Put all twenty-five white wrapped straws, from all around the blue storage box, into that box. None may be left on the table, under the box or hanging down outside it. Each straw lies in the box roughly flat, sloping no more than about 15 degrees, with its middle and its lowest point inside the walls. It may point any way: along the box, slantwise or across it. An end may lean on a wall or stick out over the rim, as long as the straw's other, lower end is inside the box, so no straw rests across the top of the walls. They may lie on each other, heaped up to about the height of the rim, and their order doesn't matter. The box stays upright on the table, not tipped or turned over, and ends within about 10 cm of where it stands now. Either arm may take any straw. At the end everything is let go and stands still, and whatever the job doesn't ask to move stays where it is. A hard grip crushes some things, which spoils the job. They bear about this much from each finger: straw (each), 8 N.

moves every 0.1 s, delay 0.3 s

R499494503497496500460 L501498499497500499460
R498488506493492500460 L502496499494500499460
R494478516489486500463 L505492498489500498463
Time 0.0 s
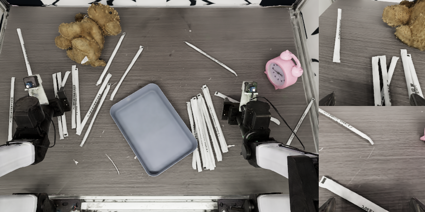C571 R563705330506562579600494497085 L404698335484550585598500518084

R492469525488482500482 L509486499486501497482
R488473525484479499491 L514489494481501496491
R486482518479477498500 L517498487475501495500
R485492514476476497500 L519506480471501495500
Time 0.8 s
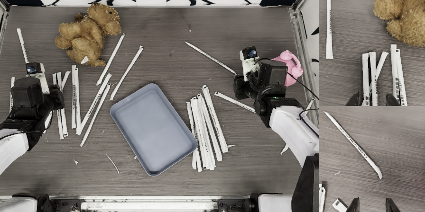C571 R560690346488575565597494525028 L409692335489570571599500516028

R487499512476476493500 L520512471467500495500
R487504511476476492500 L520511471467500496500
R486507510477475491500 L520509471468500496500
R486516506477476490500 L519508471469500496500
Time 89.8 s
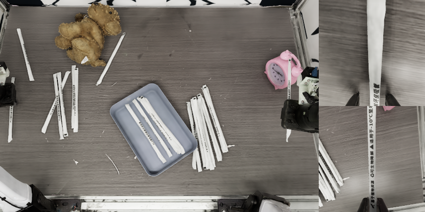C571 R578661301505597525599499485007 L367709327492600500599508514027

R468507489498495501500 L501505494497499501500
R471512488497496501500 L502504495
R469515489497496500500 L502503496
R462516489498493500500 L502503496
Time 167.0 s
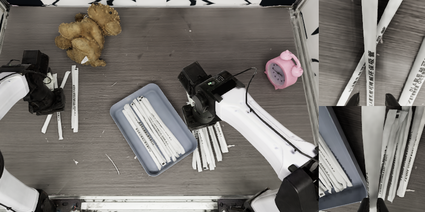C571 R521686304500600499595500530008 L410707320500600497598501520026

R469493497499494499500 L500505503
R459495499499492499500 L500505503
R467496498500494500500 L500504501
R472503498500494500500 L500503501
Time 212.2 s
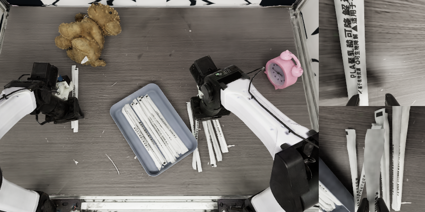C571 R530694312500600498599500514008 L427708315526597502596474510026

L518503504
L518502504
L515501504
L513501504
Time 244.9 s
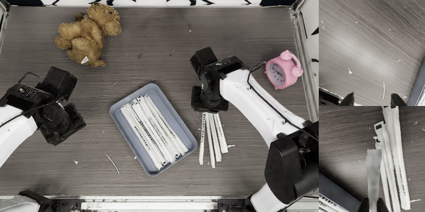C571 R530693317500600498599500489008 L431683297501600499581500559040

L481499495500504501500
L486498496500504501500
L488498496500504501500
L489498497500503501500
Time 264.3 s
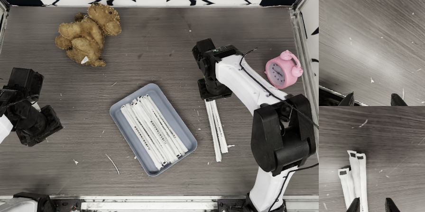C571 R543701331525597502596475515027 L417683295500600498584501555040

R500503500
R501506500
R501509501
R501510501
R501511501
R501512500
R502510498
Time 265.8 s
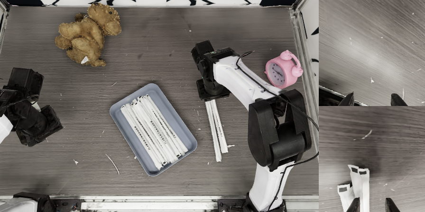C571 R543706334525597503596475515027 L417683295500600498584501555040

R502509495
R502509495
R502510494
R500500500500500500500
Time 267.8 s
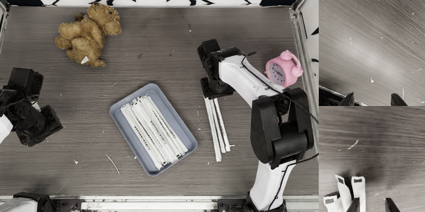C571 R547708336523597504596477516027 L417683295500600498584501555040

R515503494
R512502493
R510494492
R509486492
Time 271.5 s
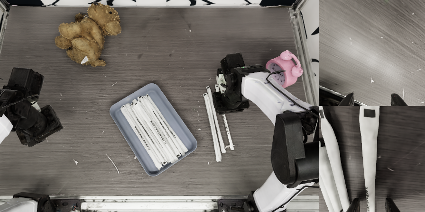C571 R550710322500600498599500516027 L417683295500600498584501555040

R498504493
R498503494
R498502495
R498501496
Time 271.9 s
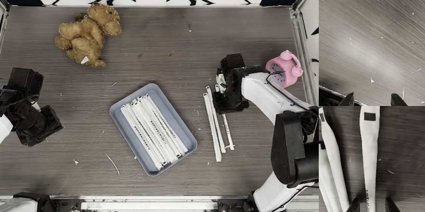C571 R549710322500600499599501516027 L417683295500600498584501555040

R498501496499500500481
R498501496500500501481
R498501496500500501491
R498501496
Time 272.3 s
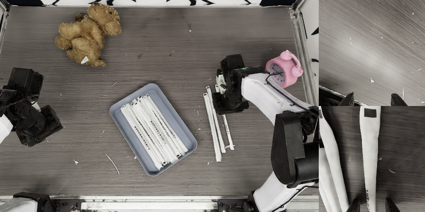C571 R550710322500600499599501516023 L417683295500600498584501555040

R498500496
R498500496
R497495496
R497490496
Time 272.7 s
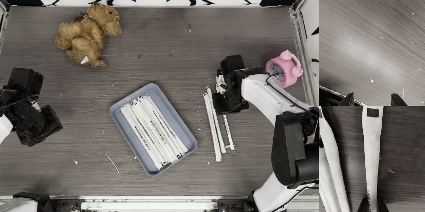C571 R550710322500600499599500516008 L417683295500600498584501555040

R494481495
R492472497
R489460500
R486452505503500499500
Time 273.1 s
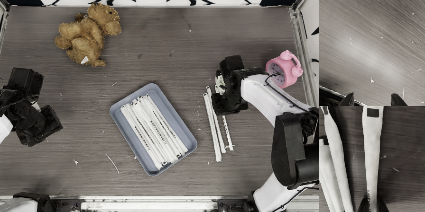C571 R548710320499600498599502516008 L417683295500600498584501555040

R491460506503501499500
R498474504
R504485501
R506489502
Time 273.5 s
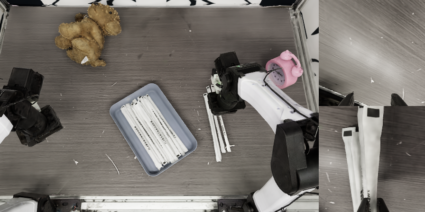C571 R543702319498600497598503517008 L417683295500600498584501555040

R505489505503501499500
R504489507503501499500
R503489507504501499500
R502491507503500499500
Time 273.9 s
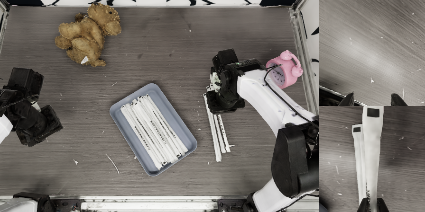C571 R543700318498600495599503517008 L417683295500600498584501555040

R502494504
R502498502
R502501501
R502501500
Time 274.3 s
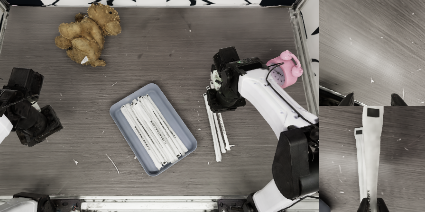C571 R542697320498600497599503517008 L417683295500600498584501555040

hold
hold
hold
hold
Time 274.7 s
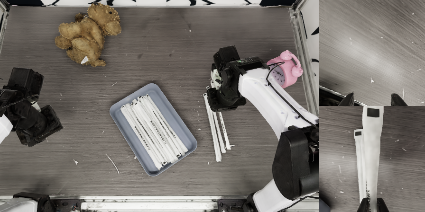C571 R543697320498600497599502517008 L417683295500600498584501555040

hold
R496493500500498500500
R493485499500496500500
R480478497501493500500
R469476494501490500500
R470481491500491500500
R467486490499491500500
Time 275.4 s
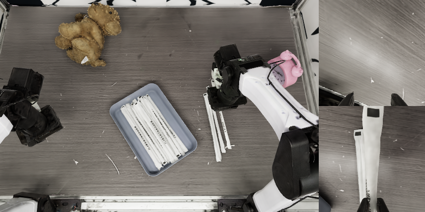C571 R542695320499600498599502517008 L417683295500600498584501555040

R466490489498492499500
R460491490498492499500
R469497492498494499500
R470505491497495499500
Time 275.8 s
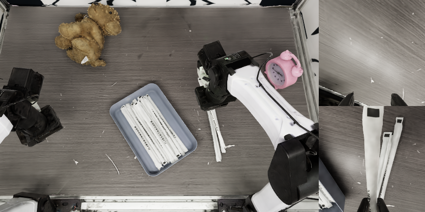C571 R531688319499600500596501530008 L417683295500600498584501555040

R468511490496494498500
R460511491496493498500
R467510493497494498500
R468514493497494498500
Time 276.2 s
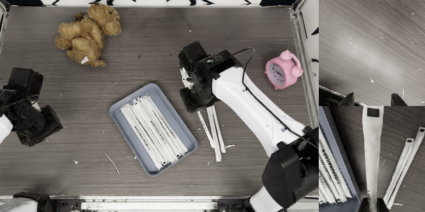C571 R521685317498600501593501537008 L417683295500600498584501555040

R468517492497494498500
R461521492498492498500
R469518493498494498500
R471524495498495499500
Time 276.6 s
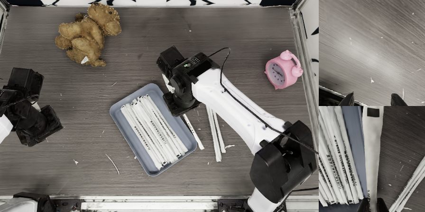C571 R510686315498600500589501545008 L417683295500600498584501555040

R471529498499495499500
R471532499500495500500
R473538498500496500500
R478539498
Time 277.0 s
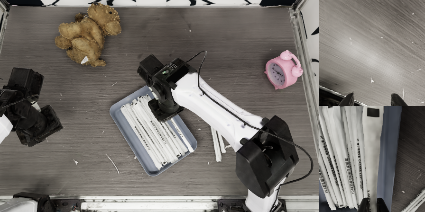C571 R501690312500600498585501553008 L417683295500600498584501555040

R486535500
R493533499
R496526498498501499520
R497521497498501499520
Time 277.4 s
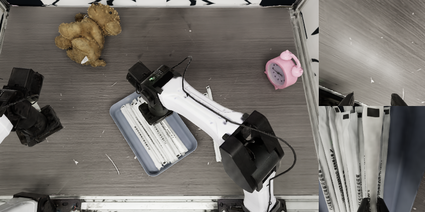C571 R494698312499600500583501556008 L417683295500600498584501555040

R504506494498503498511
R510494492497506498500
R523489488497508498500
R535485484498509498500
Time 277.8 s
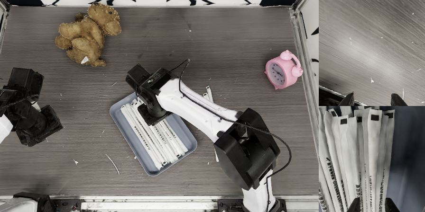C571 R493700313499600500583501556027 L417683295500600498584501555040

R543482483499510499500
R532487488499508500500
R530495489499508500500
R533502487498508499500
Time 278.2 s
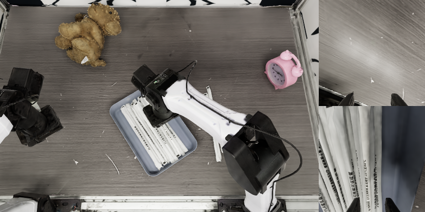C571 R499697310500600499586501551027 L417683295500600498584501555040

R541505483498509499500
R529502489500507500500
R528502491501507501500
R530505491501507501500
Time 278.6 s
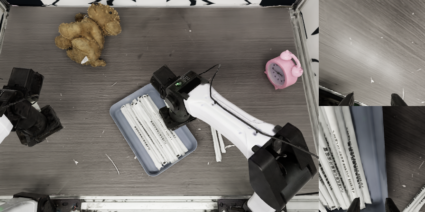C571 R513694306501600497591500542027 L417683295500600498584501555040

R538508487500508500500
R529506491500506501500
R527507493501506501500
R529510492501505501500
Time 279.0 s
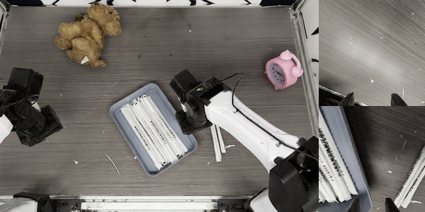C571 R524694302501600497594500533027 L417683295500600498584501555040

R534513489500506501500
R527510491500504501500
R520511493500502501500
R515513494500501501500
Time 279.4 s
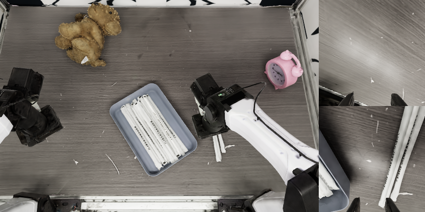C571 R533695300500600498597500526027 L417683295500600498584501555040

R515514494
R513512495500501501500
R510510497
R507509497
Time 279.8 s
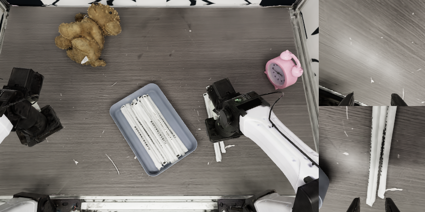C571 R542698297500600498598500520027 L417683295500600498584501555040

R506509496500500501500
R506509496
R506509496
R506509496500500501500
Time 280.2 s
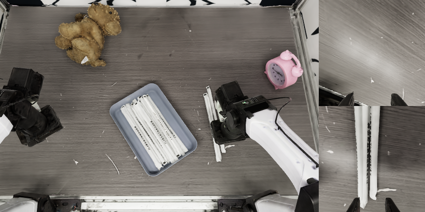C571 R546700296500600498598500518027 L417683295500600498584501555040

R503507497
R501505498
R499504498
R499504498
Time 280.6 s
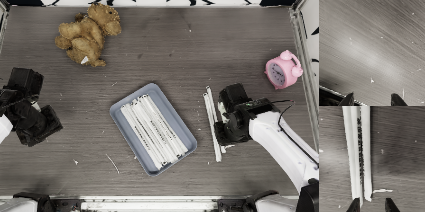C571 R548701296500600498599500517027 L417683295500600498584501555040

R499504498
R499505497
R499504497
R499503498
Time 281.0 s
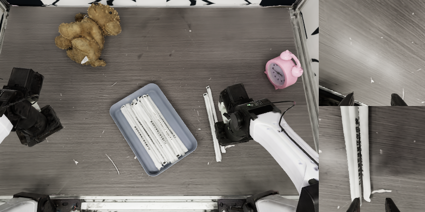C571 R548702296500600499599500517027 L417683295500600498584501555040

hold
hold
hold
hold
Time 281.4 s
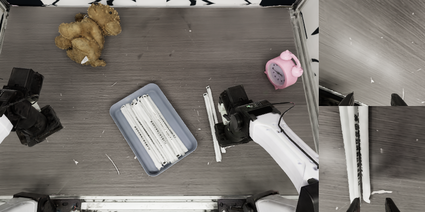C571 R548703295500600498598500518027 L417683295500600498584501555040

hold
R500502497
R500503495
R500503494
R500505496
R500506499
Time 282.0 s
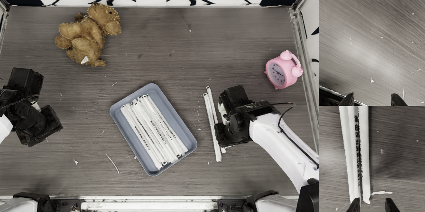C571 R548703295500600498598500518027 L417683295500600498584501555040

R499508499
R499507500
R499507501
R499507501
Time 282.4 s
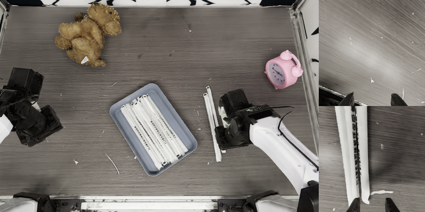C571 R549705293500600498598500518027 L417683295500600498584501555040

R499507501
R499508500
R499507501
R499507502
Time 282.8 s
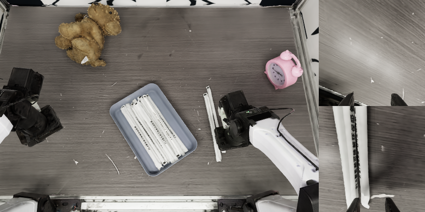C571 R549706293500600499598500518027 L417683295500600498584501555040

R499507501
R499507500
R499507500
R500508499
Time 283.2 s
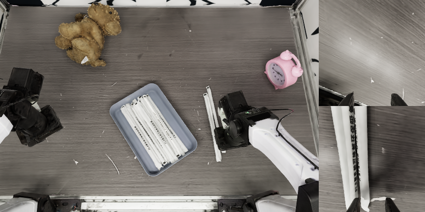C571 R549707294500600500598500518027 L417683295500600498584501555040

R500508498
R500508498
R500508499
R500508499
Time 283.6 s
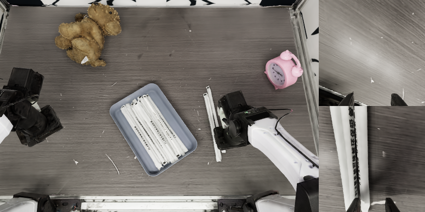C571 R549708294500600500598500518027 L417683295500600498584501555040

R500507498
R500506498
R500505498
R500505498
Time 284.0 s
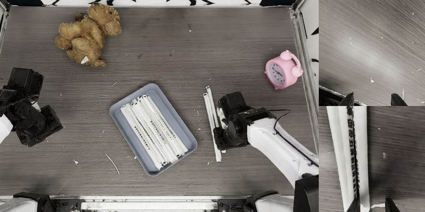C571 R549709294500600500598500518027 L417683295500600498584501555040

R500505498
R500504498
R500502499
hold
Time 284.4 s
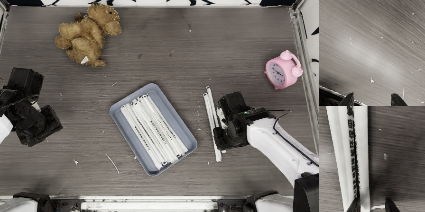C571 R548710294499600500598501518027 L417683295500600498584501555040

hold
hold
R500500500500501500481
R500500500500501500481
R500500500500500500491
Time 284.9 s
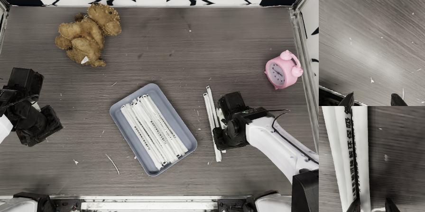C571 R548710294500600499598501517027 L417683295500600498584501555040

hold
hold
hold
hold
